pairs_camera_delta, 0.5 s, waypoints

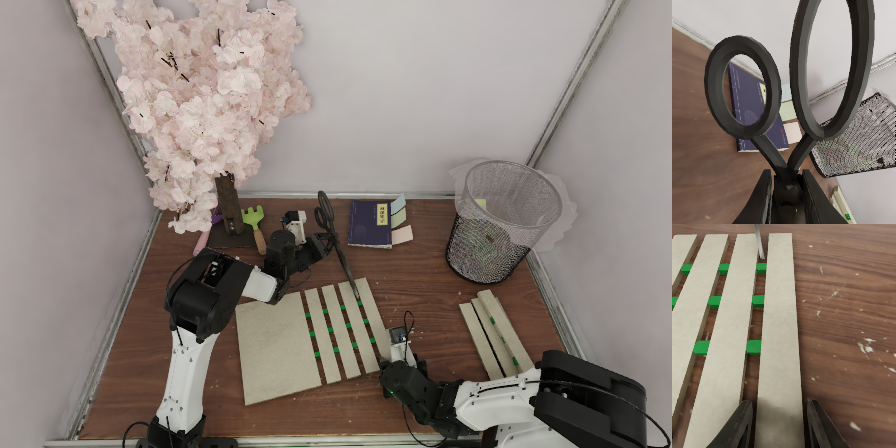R 127 315 888, -23 -18 96, 96 -18 20, 39. L -12 37 1019, 69 -40 60, 50 -32 -80, 22. Camera 888, 2 -66 -75

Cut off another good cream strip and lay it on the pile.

R: position x=+2 y=+3 z=+2 rotation rx=-0.7 ry=+0.7 rz=-0.6 grip=-1 | L: position x=-2 y=-2 z=+2 rotation rx=+0.6 ry=-1.1 rz=-0.2 grip=-22
